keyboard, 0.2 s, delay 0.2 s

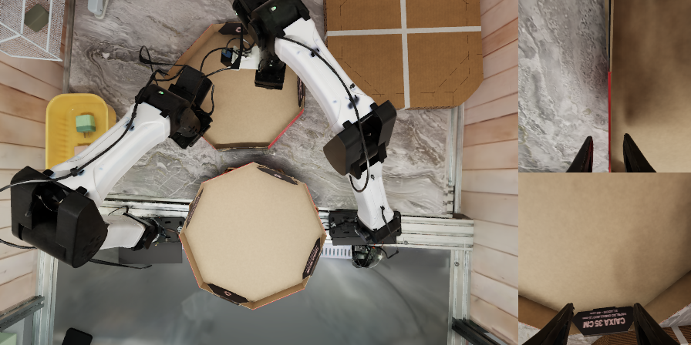R 26 659 265, 0 100 2, 12 -2 99, 60. L -175 709 125, -1 100 -1, 68 2 73, 28. Camera 739, 0 100 2, 100 0 0

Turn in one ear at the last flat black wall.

R> d2 r18 s2 i2 j1 L> r22 s1 e6 z2
